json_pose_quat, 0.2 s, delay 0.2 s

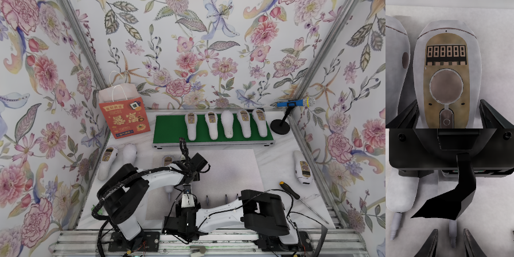R 163 93 34, 83 8 -55, 8 -100 -3, 32. L 287 100 35, 51 5 -86, 8 -100 -1, 74. Camera -136 62 875, 64 1 -76, 0 -100 -1
{"right": {"position": [0.163, 0.093, 0.034], "rotation": [0.031, -0.880, -0.031, -0.472], "gripper": 0.032}, "left": {"position": [0.287, 0.100, 0.035], "rotation": [0.016, -0.963, -0.038, -0.265], "gripper": 0.074}}

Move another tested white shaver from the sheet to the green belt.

{"right": {"position": [0.169, 0.091, 0.015], "rotation": [0.010, -0.877, -0.042, -0.479], "gripper": 0.033}, "left": {"position": [0.291, 0.099, 0.025], "rotation": [0.013, -0.963, -0.043, -0.265], "gripper": 0.068}}
